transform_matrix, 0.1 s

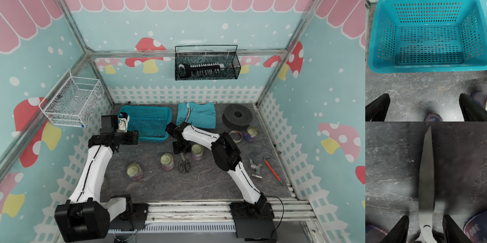R 314 38 19, 0 0 -100, 16 -99 -1, 41. L 317 313 209, 62 -6 -79, -9 -100 0, 93. Camera -118 42 881, 62 -1 -79, -1 -100 1
right matrix: 0.987 0.162 -0.004 0.314 0.162 -0.987 0.005 0.038 -0.003 -0.005 -1.000 0.019; gripper: 0.041
left matrix: 0.783 -0.092 0.616 0.317 -0.072 -0.996 -0.057 0.313 0.618 0.000 -0.786 0.209; gripper: 0.093

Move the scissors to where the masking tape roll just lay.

right matrix: 0.985 0.170 -0.002 0.312 0.170 -0.985 0.001 0.037 -0.002 -0.001 -1.000 0.013; gripper: 0.042
